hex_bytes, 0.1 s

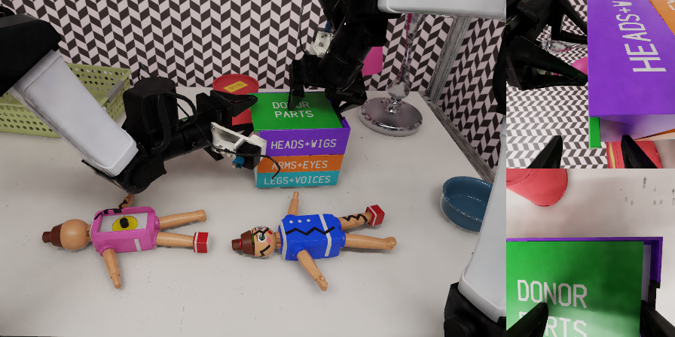R 122 335 572, -21 92 33, 98 18 11, 81. L 5 343 552, 80 3 61, -2 100 -2, 51. Camera 480, 2 65 76, 100 -3 0

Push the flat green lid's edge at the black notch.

7FE7DC8067FE80480C258800800800800800800786
